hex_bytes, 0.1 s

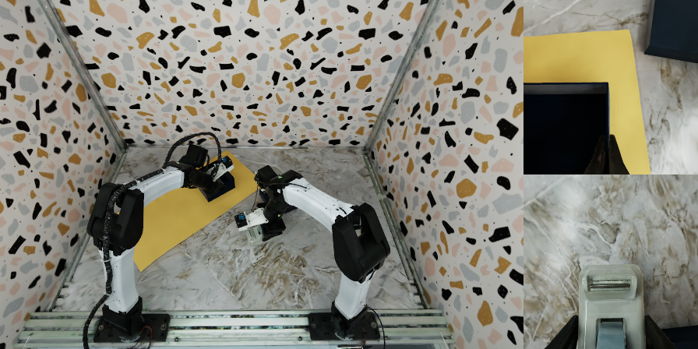R 18 773 404, -31 94 -11, -31 1 95, 54. L -133 794 599, 49 79 36, 60 -1 -80, 2. Camera 875, 2 77 64, 100 -2 0

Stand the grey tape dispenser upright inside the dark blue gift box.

76383B7B07C37E78DC90F7F5801806800800800FFF
